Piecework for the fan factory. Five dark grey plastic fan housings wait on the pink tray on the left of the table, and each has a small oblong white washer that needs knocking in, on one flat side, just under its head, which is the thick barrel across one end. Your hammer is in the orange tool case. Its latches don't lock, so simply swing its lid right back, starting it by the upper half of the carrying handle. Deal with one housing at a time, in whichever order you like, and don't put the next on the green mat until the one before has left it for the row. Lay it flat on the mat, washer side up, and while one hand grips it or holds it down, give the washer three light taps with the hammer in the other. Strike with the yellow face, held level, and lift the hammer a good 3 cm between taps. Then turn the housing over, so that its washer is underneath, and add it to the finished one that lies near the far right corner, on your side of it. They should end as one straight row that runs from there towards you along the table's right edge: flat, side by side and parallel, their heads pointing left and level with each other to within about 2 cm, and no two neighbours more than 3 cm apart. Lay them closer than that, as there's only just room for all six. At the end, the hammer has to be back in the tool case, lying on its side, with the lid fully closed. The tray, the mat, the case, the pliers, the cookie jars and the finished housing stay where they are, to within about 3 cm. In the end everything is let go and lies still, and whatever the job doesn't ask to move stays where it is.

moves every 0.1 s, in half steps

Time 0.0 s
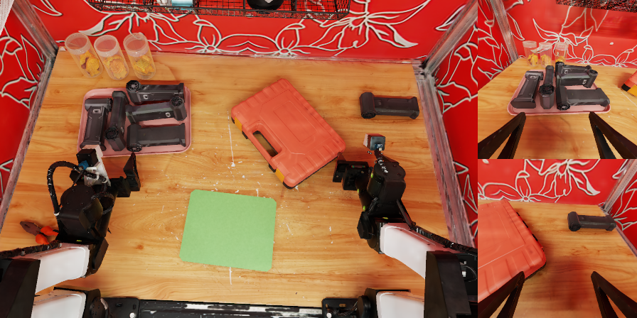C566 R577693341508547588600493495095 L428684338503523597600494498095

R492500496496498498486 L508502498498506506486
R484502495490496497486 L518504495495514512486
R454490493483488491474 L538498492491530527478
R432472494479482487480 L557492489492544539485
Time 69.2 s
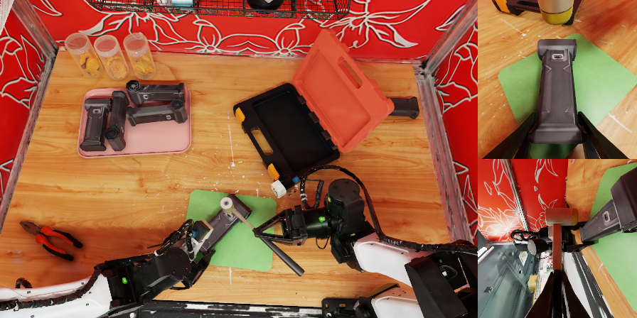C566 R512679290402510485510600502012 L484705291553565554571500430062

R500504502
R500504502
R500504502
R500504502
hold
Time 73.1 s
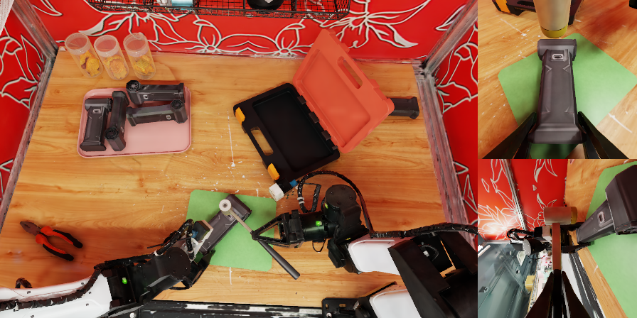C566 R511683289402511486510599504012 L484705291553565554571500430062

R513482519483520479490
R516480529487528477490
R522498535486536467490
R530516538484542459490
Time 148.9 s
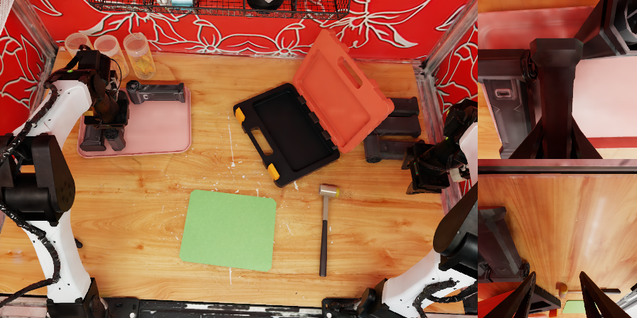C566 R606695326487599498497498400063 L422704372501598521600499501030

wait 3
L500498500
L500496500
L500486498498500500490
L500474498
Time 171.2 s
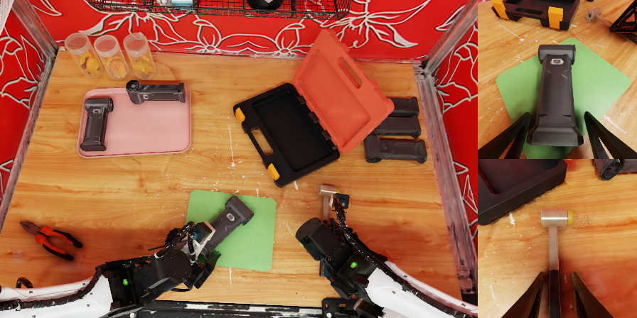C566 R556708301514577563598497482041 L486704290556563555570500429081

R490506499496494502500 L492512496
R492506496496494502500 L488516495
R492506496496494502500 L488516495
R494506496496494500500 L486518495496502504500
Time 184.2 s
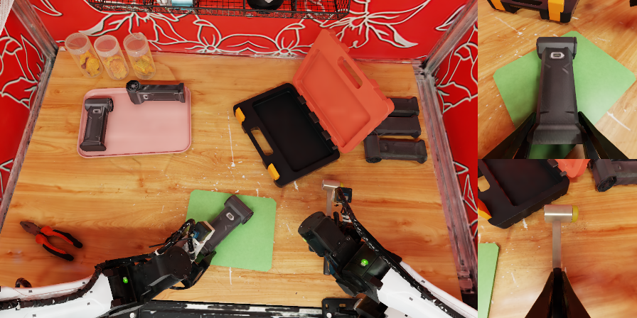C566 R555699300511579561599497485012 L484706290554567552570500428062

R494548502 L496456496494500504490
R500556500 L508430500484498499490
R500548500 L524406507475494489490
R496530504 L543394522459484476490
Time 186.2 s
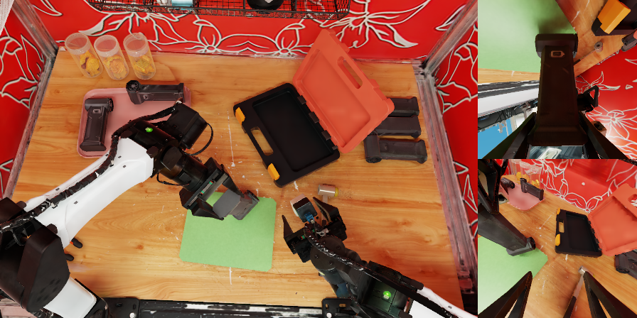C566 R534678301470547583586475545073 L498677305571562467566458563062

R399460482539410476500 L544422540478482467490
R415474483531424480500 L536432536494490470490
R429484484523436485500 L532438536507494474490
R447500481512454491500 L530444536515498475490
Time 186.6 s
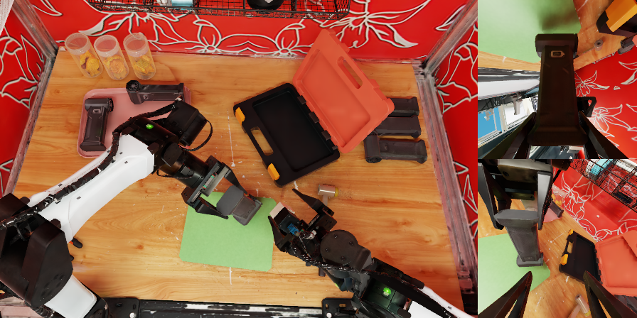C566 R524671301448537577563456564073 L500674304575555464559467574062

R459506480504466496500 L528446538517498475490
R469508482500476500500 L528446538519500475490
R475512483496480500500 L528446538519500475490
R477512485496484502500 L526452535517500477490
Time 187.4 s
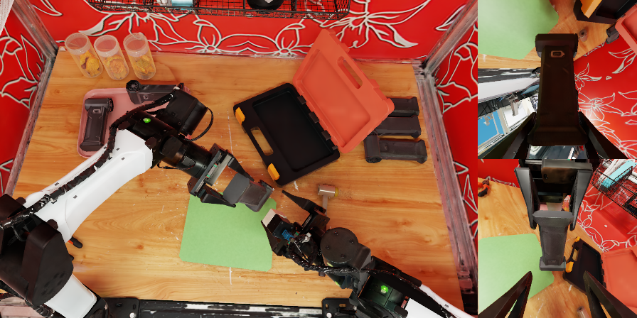C566 R520670299440536571555454570073 L504668309581548467555457571062

R498510496
R500506500
hold
hold
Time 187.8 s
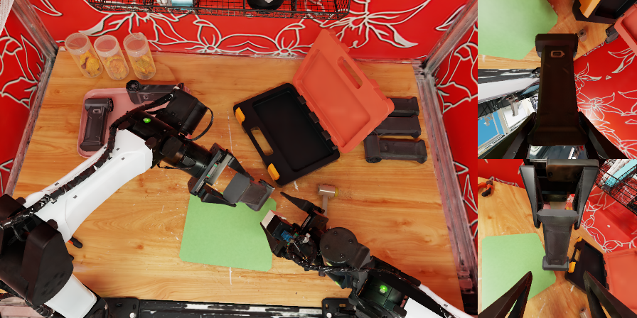C566 R519671298439537570554455571073 L504667309581548468555456571062

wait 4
R496498504502500504500
R490496509504498508500
R479500519507496514500
R468502528509494520500
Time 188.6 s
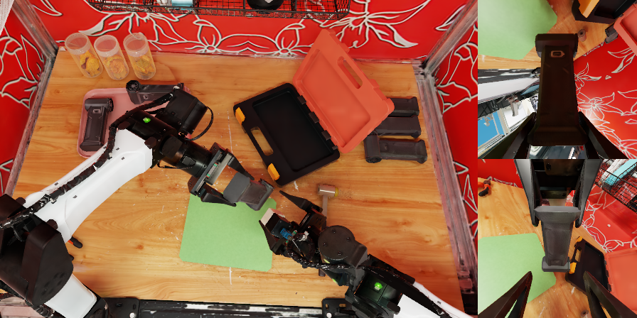C566 R519674300439536570555455571073 L504667309581548468555456571062

R458504536509492522500
R452498541511492523500
R450486541513492521500
R450478539513494519500
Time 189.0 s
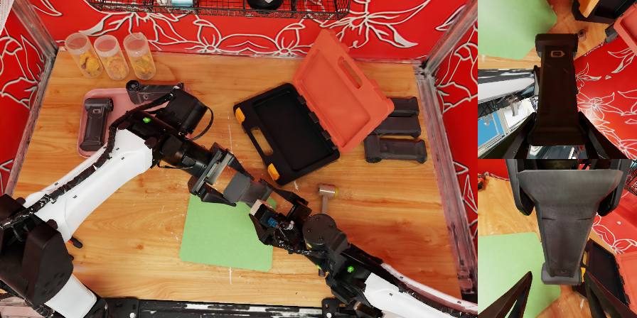C566 R513683306437537569555458572073 L504667309581548468555456571062

R458470532513496517500
R464470530511496513500
R471460522511498513500
R477456517511498511500
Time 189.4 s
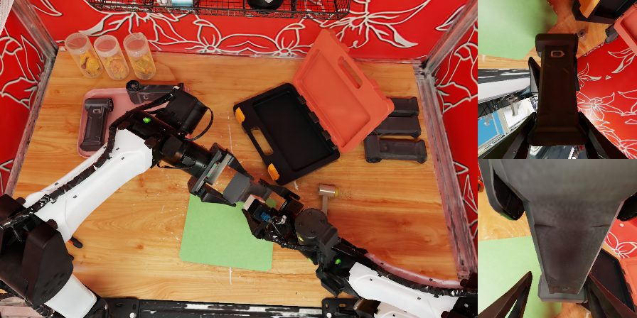C566 R510684309436534569555458572073 L504667309581548468555456571062

R482460509509498510500
R484468507506498508500
R486472507504498506500
R486474507504498506500
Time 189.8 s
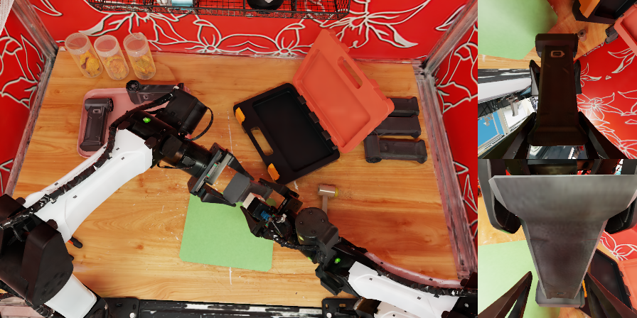C566 R509681310435531569556458571073 L504667309581549468555456571062

R488478505504498506500
R494490500
hold
hold
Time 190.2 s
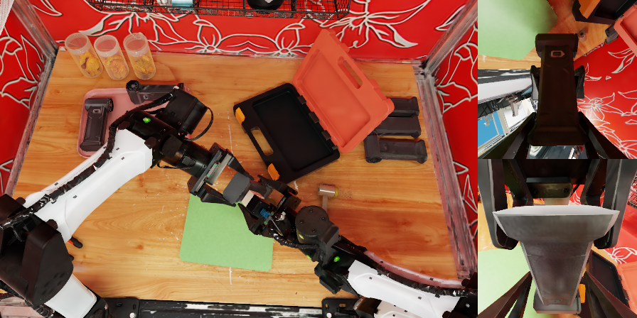C566 R508679311434529570557458571073 L504668309581549468555456571062

hold
hold
R500502500500500498460
R500502500500500498460
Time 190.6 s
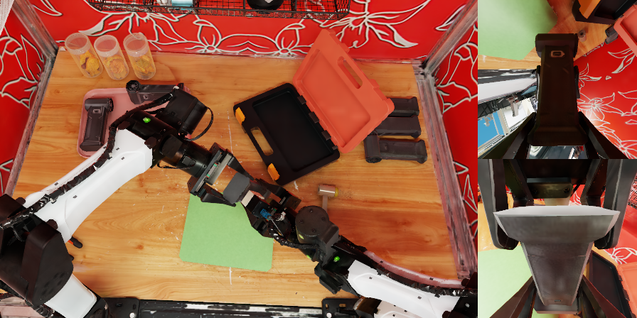C566 R508679311434529569557458571052 L504668309581549468555456571062

R500502500500500500460
R502502500500500500460
R502502500500500500460
R500502500500500500460
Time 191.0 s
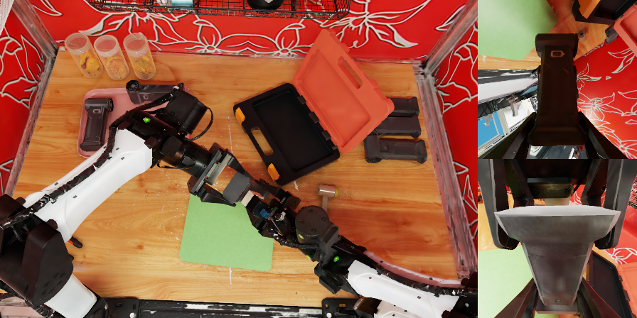C566 R508679311434529569557458571049 L504668309581549468555456571062

hold
hold
hold
hold
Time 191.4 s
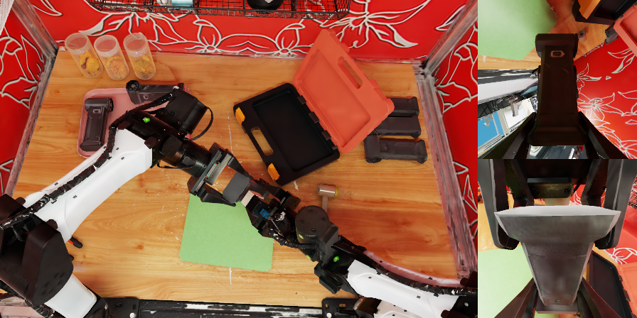C566 R508679311434529569557458571049 L504668309581549468555456571062

L500500498500500500523
L500500498500500500523
L490496501500500500521
L482492501
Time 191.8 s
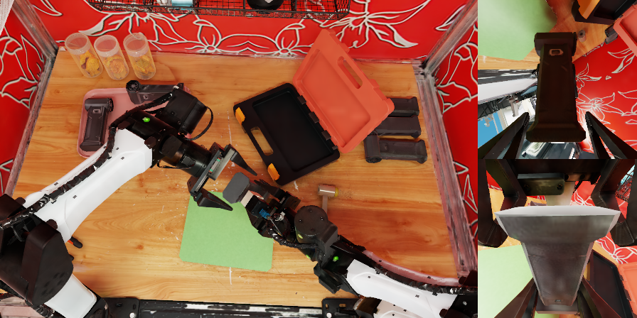C566 R508680311434530569556458571049 L503667310581549468555455571084

R502496500 L455484513506502502500
R502496500500500500490 L431478522510502501500
R514498501494506502490 L402492540528504506492
R526500503488512505490 L382514547541504512492
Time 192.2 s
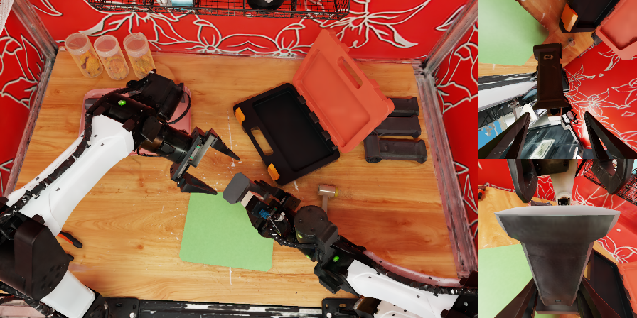C566 R509680311434530569556459572049 L493663318583551476552447566079

R558500507479530513490 L369544553559506523491
R587504513467544520490 L361560558574506530495
R613510516455560527490 L357566560582508537492
R625516519448570531490 L353568562587510543494
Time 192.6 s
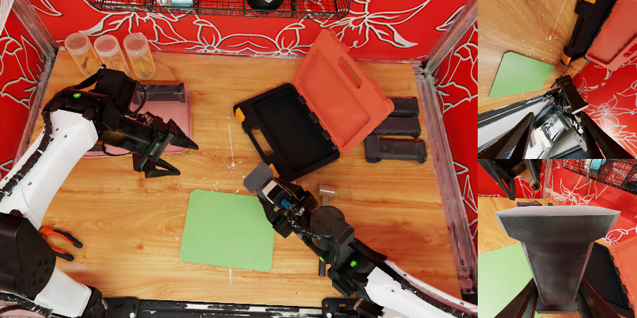C566 R520677312445532577573474563049 L472669329577564496558434548069

R627524517442576531490 L352566574587510551492
R627530517438578534490 L352568580585510555495
R623524517438578534490 L350568583580510564494
R619512517444578537490 L349564587576508568500
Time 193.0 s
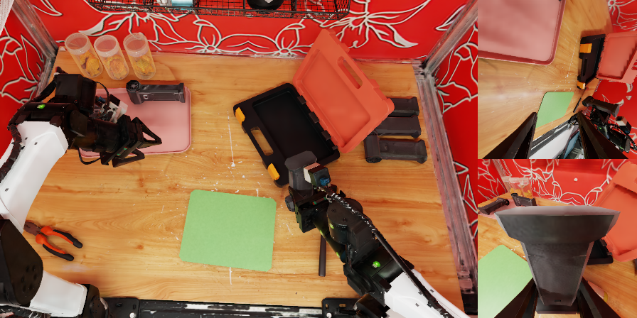C566 R538679316468548582593501536049 L449677341560577522574436522061

R615508514446578537490 L347560589572508574500
R611510510446576537490 L345554591568506578500
R607514508446576537490 L343552591561504583500
R603518506446574539490 L339548593555500585500
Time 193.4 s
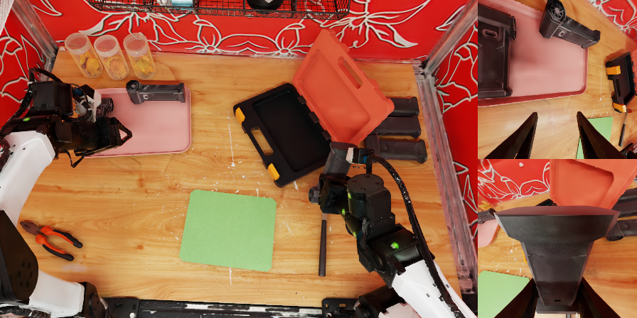C566 R557679321491564576597521493049 L428684353534582546592460504060

R596522503446572539490 L351548587545498580500
R594522499448570541490 L362552578534496574500
R588520499448570541490 L395544556523496559500
R586522497448570541490 L422530538517496545500
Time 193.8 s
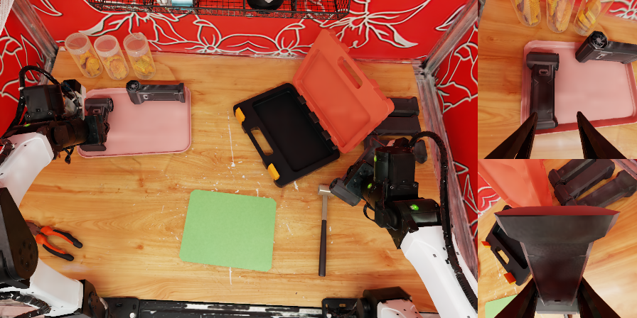C566 R572682324503579561585531456049 L412691362511581557599486501060

R580524498448570539490 L451514521512496529500
R580526494448572539490 L468510510507496520500
R576528492446572539490 L478512501503494512500
R575528488446572539490 L482516497501494510500
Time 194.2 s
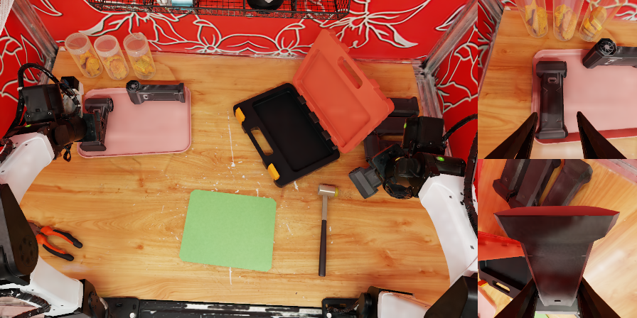C566 R589686329505593535552528419049 L409691365504579562600495500060

R569530486444572539490 L486516495498494508500
R563532482442572539490 L486518495498496506500
R551532479446568537490 L490514495498496506500
R541530476448562533490 L492508496
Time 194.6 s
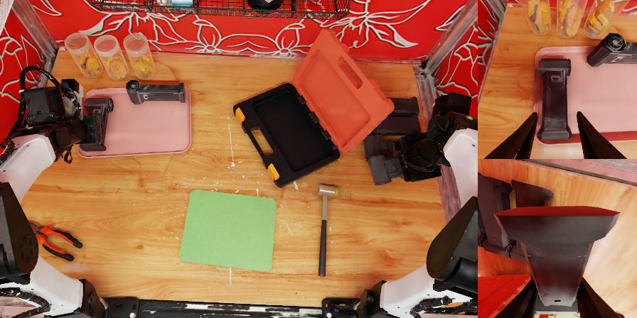C566 R601691333499599516520516403049 L407692365501579561600498501060

R520520471457546526490 L496502500
R506512470465534522490
R494504464473520516490
R488500463479514511490
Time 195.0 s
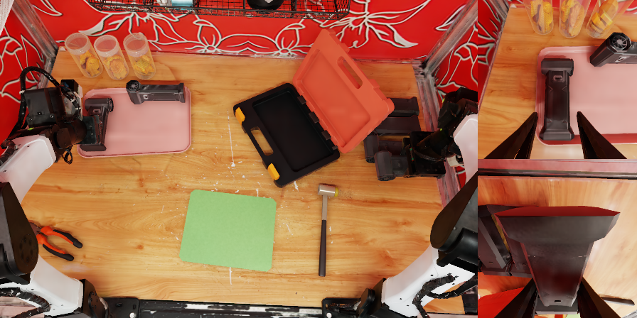C566 R606694334491599506501506400049 L407693365499579561600499502060

R488500465480508509490
R490500467482508507490
R490500468482506507490
R492500468482506507490
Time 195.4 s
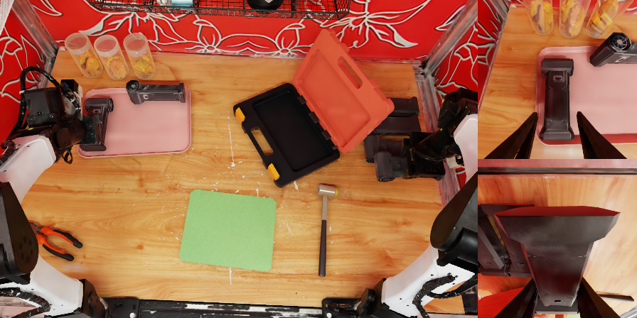C566 R606694333490599504499504400049 L407693365499579561600499502060

R492500472484504505490
R493500476488502505490
R495500480490502503490
R497500488494500502490
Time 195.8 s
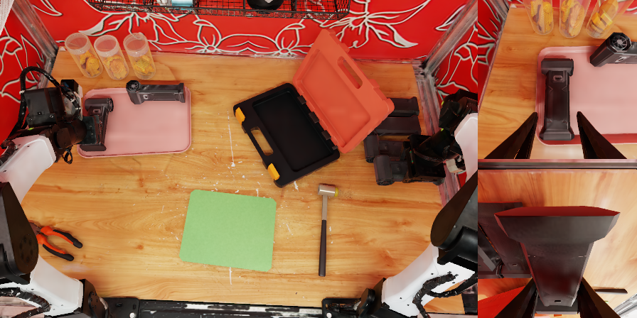C566 R605694331488599499497499400049 L407693365499579561600499502060

R500500494
hold
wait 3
R500508506 L498504504
R502516508 L499510510
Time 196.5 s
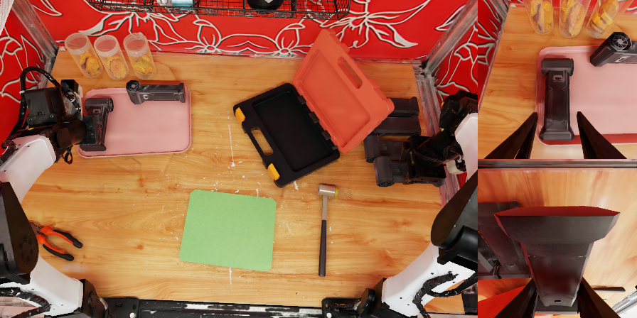C566 R605695330487599498497497400049 L407693365499579561600499502060

R503534514 L497522522
R503550520 L498528536504502500500
R501558520 L497528546508502500500
R497562516 L495526552510500501500
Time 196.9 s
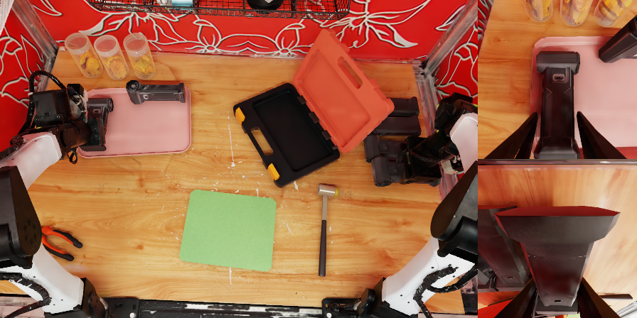C566 R606701332487599498497497400049 L406702367500581558600499502060

R497552510 L497520552510500501500
R496540508 L497514550510500501500
R496526504 L498504542510500501500
R496520500 L500498532508500502500
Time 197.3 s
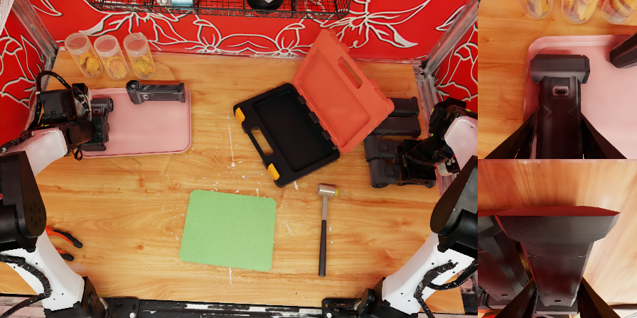C566 R606705333488599498497498400049 L406707371500581558600499502060

R494516498 L501492524508500500500
R494514496 L501488520508500500500
R494512496 L501488516506500500500
R494512496 L501490516506500500500
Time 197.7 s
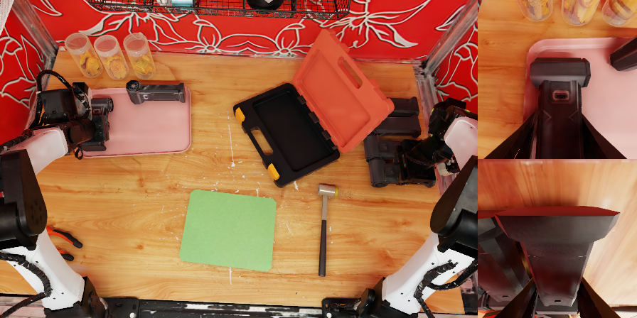C566 R607706334488599499497499400049 L405707373500580559600499502060

R492512494 L501490514
R494510494 L501490514
R494506498 L501490512
L503492510
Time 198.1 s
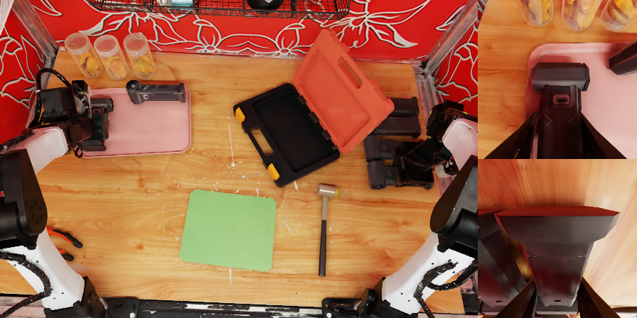C566 R606707333488599498496498400049 L405706374499580561600499502060

L502496504
hold
hold
hold
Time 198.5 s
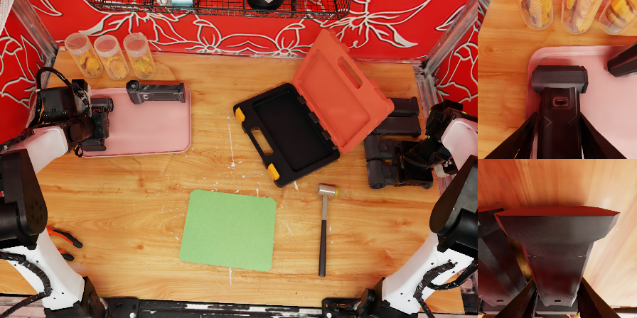C566 R606707333488599499497499400049 L405705375499579561600499502060

hold
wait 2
R502502498498500502515 L502502498500500500460
R502502498498500502515 L500502498500500500460
R502502498498500502513 L500502498500500500460
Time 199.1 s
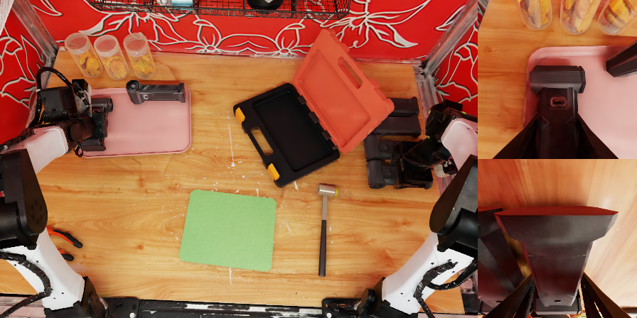C566 R606708333487599499497498400063 L406705375500579562600499502049

R502500498 L498502498500500502460
L498502498500500502460
hold
hold
hold
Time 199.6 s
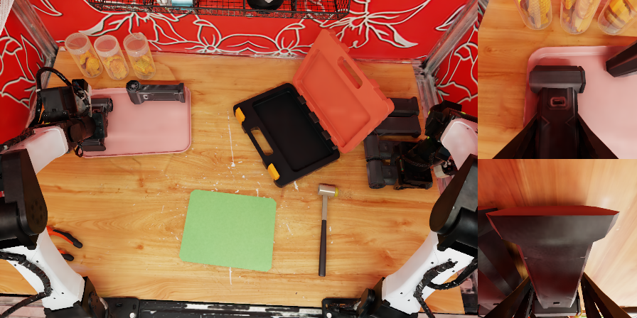C566 R605708333487599498497498400063 L406705375500579562600499502049

R498492500 L500498496498500500490
R498488502 L500494496
R500478502 L500476494
R500466504 L500458494
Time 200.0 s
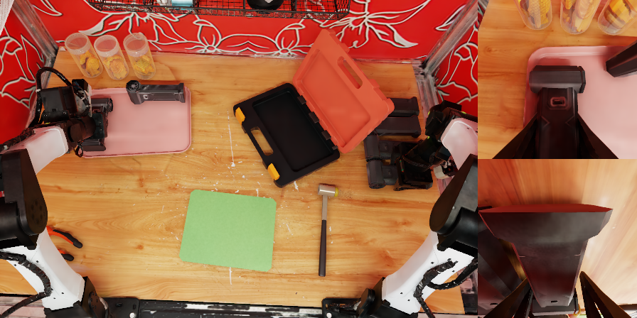C566 R605707332486599496497496400063 L406705375500579561600499502049

R502454504 L503428490
R502442504 L507398488496502500490
R502436504504500498500 L529382478502508502490
R500434504506500496500 L551376473508514502490
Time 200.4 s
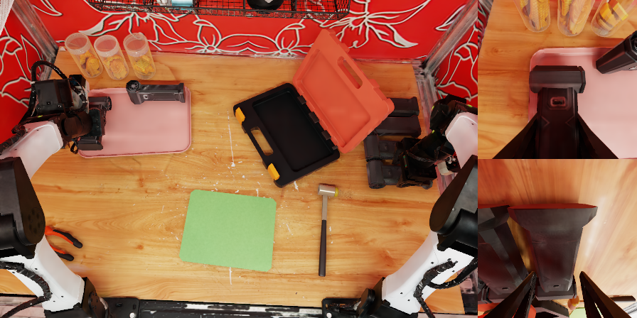C566 R605703333486599496497495400063 L408697372501581559600498500049

R500440502506500496500 L585410443508524502490
R502450500506500496500 L609450416504530502490
R506462494506500496500 L626488391500536500490
R509470487506500496500 L630500389500538500490
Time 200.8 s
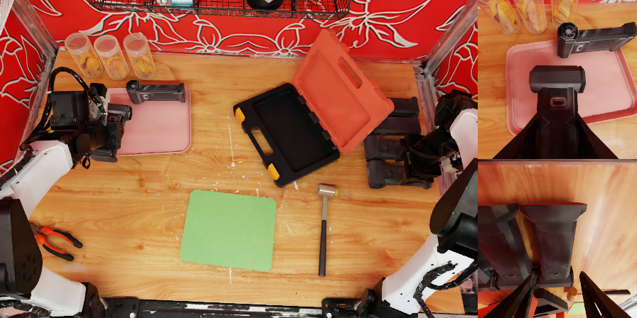C566 R605699333486599496497495400063 L426692358510581558599499485049

R501468474508492492500 L628492397504538500490
R490466459507486488500 L629480407510538499490
R459456450509468477491 L627476413514536497490
R436448458512452469491 L625480413514532497490
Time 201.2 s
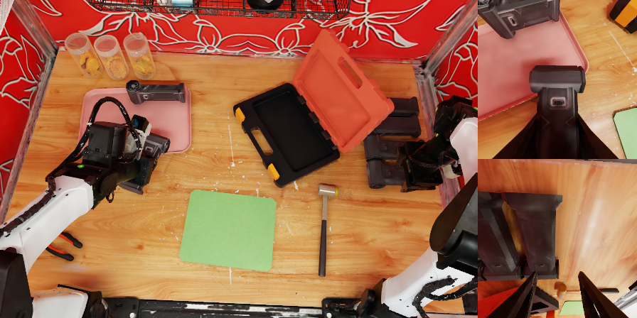C566 R601695326490599495504496400057 L449694338524582552592498461049

R406442467518434461490 L621486413512528495490
R396444472520424457494 L619488413510526495490
R402452467525422455492 L619488415510526495490
R412460463527424452494 L619488415510524493490
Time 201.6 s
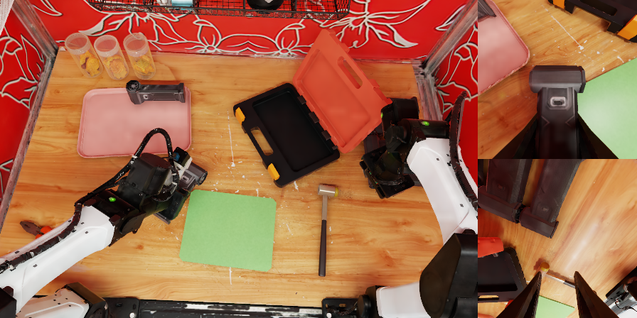C566 R579687319508600504545500411046 L472697320535582546581499442049

R426472458533426454493 L618488417510522493490
R432478460538426456495 L616490419510522491490
R442492459544428459500 L599488436510516491490
R446498463548428463500 L581494451508512494490
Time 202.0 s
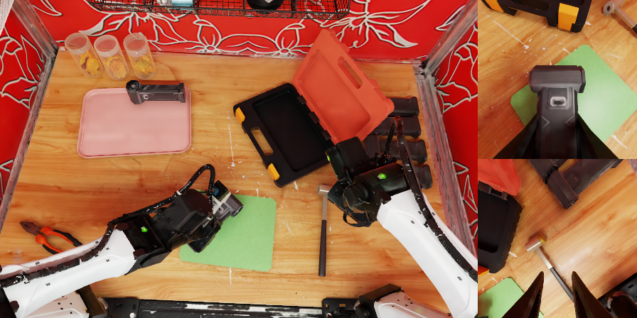C566 R565686309520596521576499435040 L490698305544580540569498428049

R452510467552430469500 L545492479506502496490
R454514471555432475500 L522482503508496496490
R463518480551442481500 L511474519508492494490
R467520486547450487500 L511472519508492492490
